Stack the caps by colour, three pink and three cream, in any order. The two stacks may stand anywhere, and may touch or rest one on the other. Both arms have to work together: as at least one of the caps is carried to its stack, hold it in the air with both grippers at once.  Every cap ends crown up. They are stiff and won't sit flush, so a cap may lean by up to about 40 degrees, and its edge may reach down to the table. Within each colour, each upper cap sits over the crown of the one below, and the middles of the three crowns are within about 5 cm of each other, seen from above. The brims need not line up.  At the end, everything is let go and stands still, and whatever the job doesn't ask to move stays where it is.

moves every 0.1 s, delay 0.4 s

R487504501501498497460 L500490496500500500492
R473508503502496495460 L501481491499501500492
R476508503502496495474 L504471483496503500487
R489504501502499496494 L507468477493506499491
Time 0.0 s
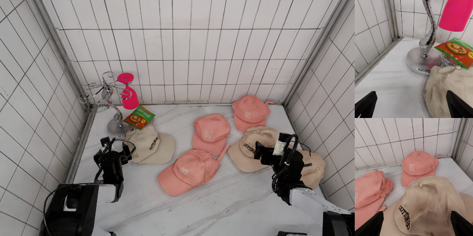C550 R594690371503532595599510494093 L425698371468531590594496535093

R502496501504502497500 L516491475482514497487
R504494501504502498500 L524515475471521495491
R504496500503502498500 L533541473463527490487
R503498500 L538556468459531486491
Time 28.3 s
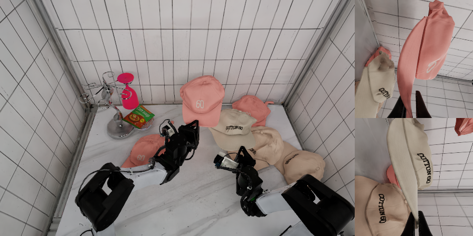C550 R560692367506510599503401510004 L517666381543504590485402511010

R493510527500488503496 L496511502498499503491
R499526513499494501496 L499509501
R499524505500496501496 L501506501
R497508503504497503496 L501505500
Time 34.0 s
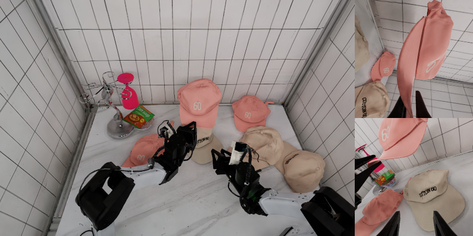C550 R538686361462518591577560521045 L515670382541507591489401513010

R488464510481506564500
R486472519486504548500
R485480526490503534500
R489489520494502520500
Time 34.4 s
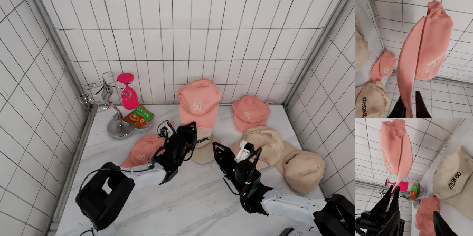C550 R535677361460512591520598496045 L515670382541507591489401513010

R495489511498501512500
R499487504500501508500
R500486503502501506500
R499486502502500504500
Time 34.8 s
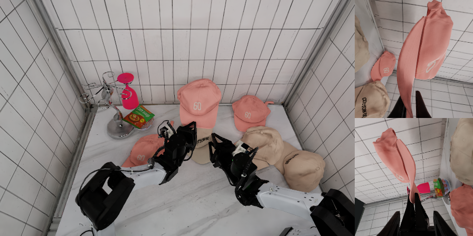C550 R530673367460510591483597482045 L515670382541507591489401513010

R499486502503500503500
R499486502503500503500
R500489502502500502500
R500492501
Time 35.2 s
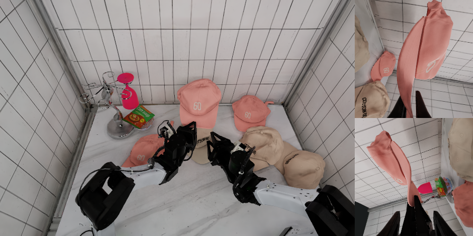C550 R530673368460510591478596480045 L515670382541507591489401513010

R501494500
R500496499
R500497499
R500498499
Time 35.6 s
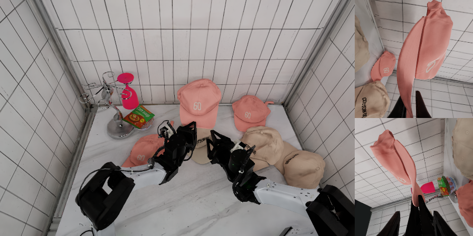C550 R530671369460508591476595482045 L515670382541507591489401513010

hold
hold
hold
hold
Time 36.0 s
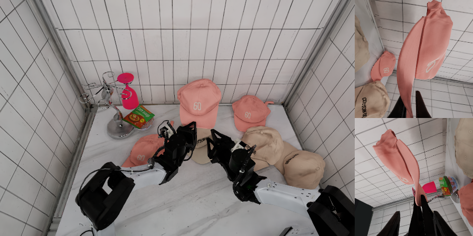C550 R530670369460507591476595482045 L515670382541507591489401513010

hold
R495502511497501500500
R490503522494503500500
R487505530494503500500
R487516532494502498500
R492524526494502497500
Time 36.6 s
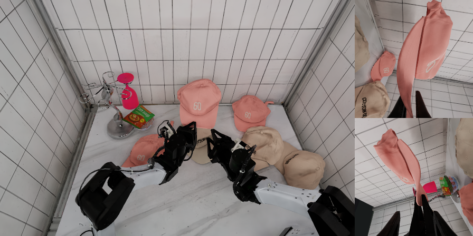C550 R530669369460506591475595483045 L515670382541507591489401513010

R494523521495501497500
R496516513496500498500
R497512509497500498500
R498512505497500498474
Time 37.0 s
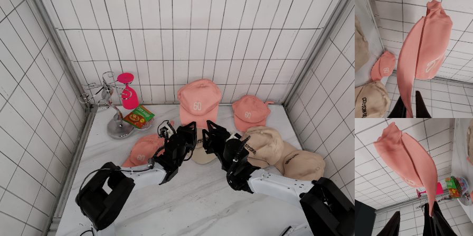C550 R525667378462507592473595482045 L515670382541507591489401513010

R498514504496500498474
R499514504497500498486
R500510504 L500503500
R500510504 L500504500
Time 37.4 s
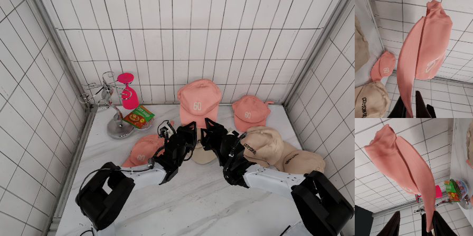C550 R524667381462508592474595481034 L515669382541507591489401512010

R500509503 L500503500
R499506502499500500480 L500503500
R500502501500500500480
R499501500499500501487
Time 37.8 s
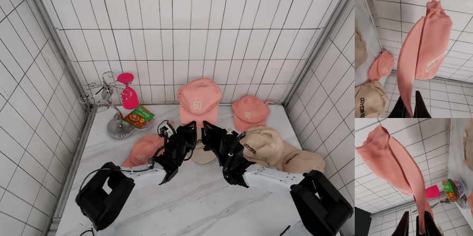C550 R524670381462510592475595479020 L515669382541506591488401512010

R500499500500501502488 L501497500
R500498500500501502488 L501496500
R500498500 L501496500
R501498500 L500496501
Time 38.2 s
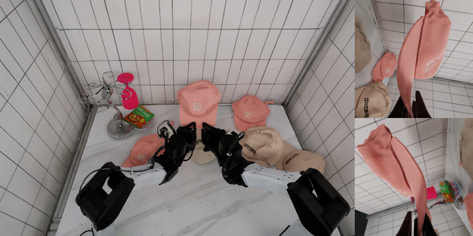C550 R524671382461511592477595479012 L515671382540509591491401514010

R501498500 L500496501
R497498497500500502490 L496497497501499498491
R492499494500499502490 L492497494501497498491
R483500489500496501490 L481498486501495498491
R474499483500493502490 L472498480501492499491
R467498478501491502490 L464497475500490499491
R468497478501491502490 L464496475501489499491
R474497483502493502490 L471496480501491499491
R478496486502494501490 L475495483501492498491
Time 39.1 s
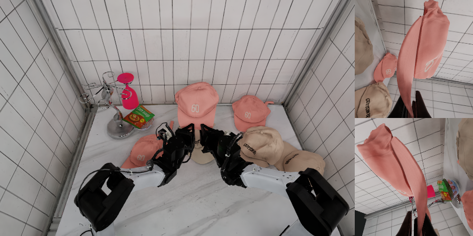C550 R520673379458513590478595476012 L511672379538508592490401513010

R481496488502494501490 L478494486501492498491
R482495489502495501490 L479494486501493498491
R484494491502495501490 L481493488502493498491
R487494493502496501490 L484493491502494498491
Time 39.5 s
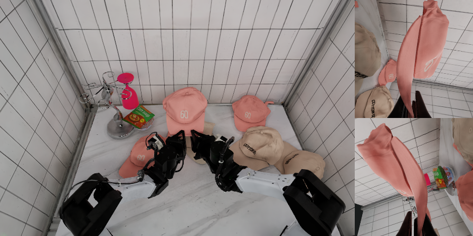C550 R511674373451513586480594474012 L502673372530509595490401512010

R490494494502497501490 L487493492501495498491
R491494495502497501490 L488493493501495498491
R490494495502497502490 L487493493501495498491
R490495495502497501490 L487493493501495498491
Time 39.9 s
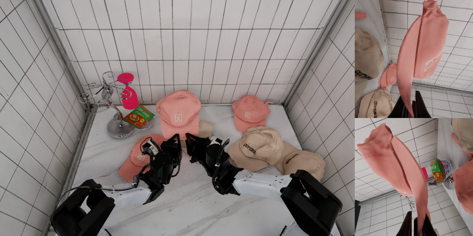C550 R506674369447513584481594473012 L497673369526508596489401512010

R490495495502497501490 L487493493501495498491
R493495496502498501490 L490493495501495498491
R495495498502498501490 L492493496501496498491
R497495499 L494493498501497498491
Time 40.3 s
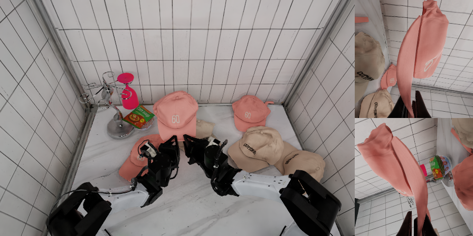C550 R504674368445513583482594473012 L495673367524508597489401511010

R497495499 L494493498501497498491
R497494499 L494493498501497498491
R497495499 L494493498501497498491
R498495499 L495494498501497498491
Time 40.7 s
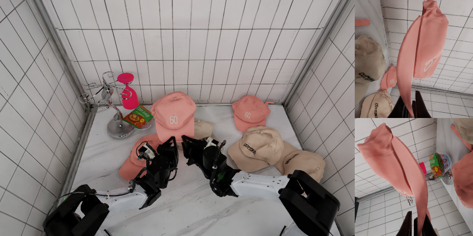C550 R503674367444513582482594472012 L494673366522508597489401511010

R499496500 L496495499501498498491
R500498501 L497496500501498498491
R501498501 L498497500
L499498501
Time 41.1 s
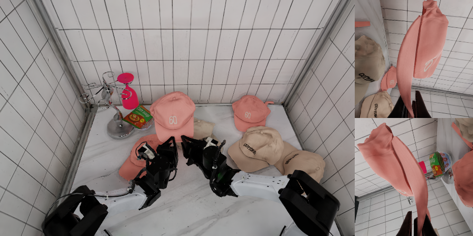C550 R502673367443512581482595473012 L493673366521508597489401510010

L499498501
L499498501
L499498501
L499498501
